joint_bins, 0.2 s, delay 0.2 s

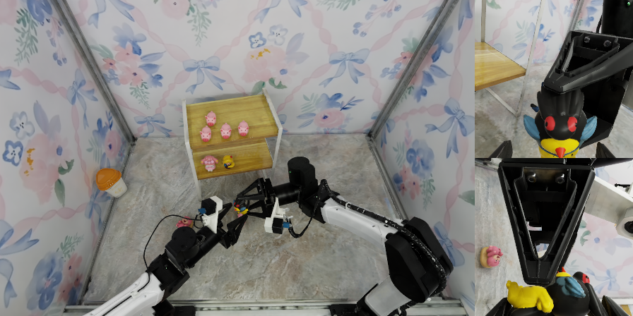R joints 33 95 61 14 -65 -97, 263 51 244, -17 97 -15, 18 18 97, 68. L joints -41 49 19 28 4 -14, 242 76 234, 70 -71 -6, -68 -69 26, 65. Camera -79 63 907, 61 1 -79, -1 -100 -2

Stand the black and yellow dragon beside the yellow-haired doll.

128 128 128 128 128 128 175 128 133 129 131 129 128 181
